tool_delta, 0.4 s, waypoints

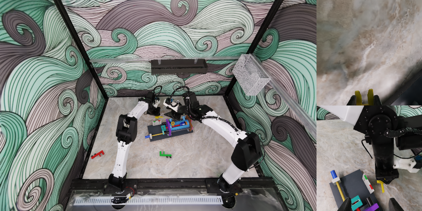R 40 649 488, -78 52 33, 30 -14 94, 45. L -23 850 612, 38 90 23, 89 -29 -35, 22. Camera 905, -2 77 64, 100 2 0

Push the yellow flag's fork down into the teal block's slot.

R508496504504508500501 L504519445490499458478
